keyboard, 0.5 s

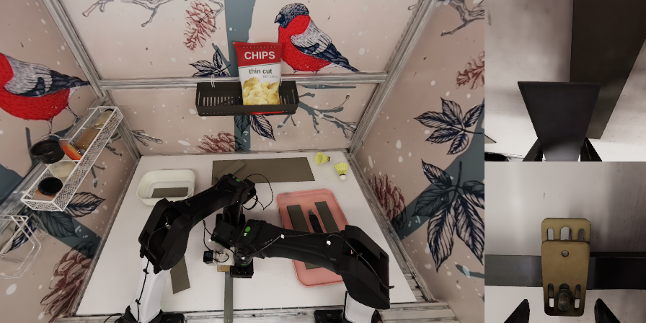R -20 746 219, -17 99 1, -2 -2 100, 51. L -52 751 315, -8 96 -26, 100 9 3, 27. Camera 811, -1 73 68, 100 1 0

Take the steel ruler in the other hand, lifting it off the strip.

R> d19 r2 w3 e1 z8 L> a12 r2 x14
